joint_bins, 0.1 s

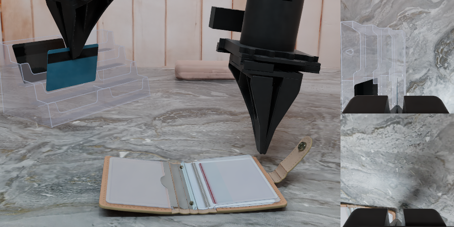R joints 26 105 68 -52 -7 20, 241 -146 27, -3 13 -99, 10 -99 -13, 0. L joints -33 124 111 -57 -8 6, 398 74 94, 35 -7 -93, -60 -79 -17, 0. Camera -190 -52 187, 96 0 -29, 0 -100 0

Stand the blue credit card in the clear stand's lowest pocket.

128 128 128 128 128 128 0 129 127 127 130 131 128 0
